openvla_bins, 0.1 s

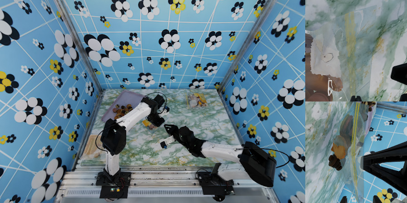R 92 169 823, -58 -34 74, -40 -67 -62, 28. L 41 160 842, 28 63 72, 64 44 -63, 2. Camera 886, -1 -63 -77

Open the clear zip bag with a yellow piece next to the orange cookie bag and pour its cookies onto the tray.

128 128 128 128 128 128 76 127 129 127 127 127 128 0
